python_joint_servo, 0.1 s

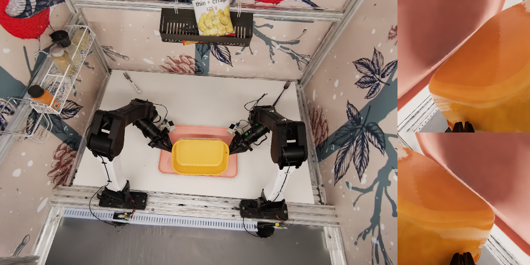R joints 9 112 71 -83 -50 -18, 222 -142 104, -47 71 -53, -7 -62 -78, 0. L joints -12 110 69 -79 55 13, 213 115 113, -46 -73 -50, 9 -60 80, 0. Camera -150 -19 983, 46 2 -89, 7 -100 2
right.servo_j([0.161, 1.960, 1.242, -1.451, -0.865, -0.319])
right.gripper.move(0.000)
left.servo_j([-0.211, 1.916, 1.202, -1.381, 0.965, 0.223])
left.gripper.move(0.000)

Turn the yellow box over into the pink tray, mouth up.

right.servo_j([0.182, 2.010, 1.258, -1.415, -0.992, -0.350])
left.servo_j([-0.214, 1.988, 1.223, -1.329, 1.064, 0.267])
